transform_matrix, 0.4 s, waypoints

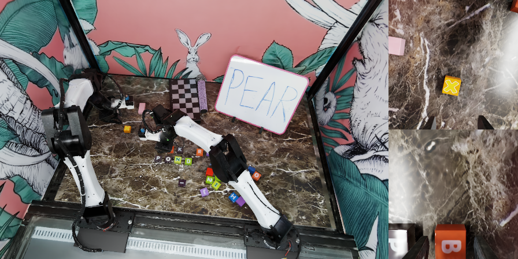R 324 159 22, -1 36 -93, 100 0 -1, 45. L 398 345 109, 8 -33 -94, -97 -26 1, 40. Camera -140 -20 920, 54 4 -84, 10 -100 2
right matrix: -0.001 1.000 -0.010 0.324 0.932 0.005 0.363 0.159 0.363 -0.009 -0.932 0.022; gripper: 0.045
left matrix: 0.248 -0.965 0.085 0.398 -0.905 -0.262 -0.334 0.345 0.345 0.006 -0.939 0.109; gripper: 0.040

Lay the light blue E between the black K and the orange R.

right matrix: -0.116 0.993 0.036 0.325 0.919 0.094 0.383 0.151 0.377 0.078 -0.923 0.060; gripper: 0.047
left matrix: 0.249 -0.965 0.086 0.398 -0.905 -0.264 -0.333 0.345 0.344 0.005 -0.939 0.109
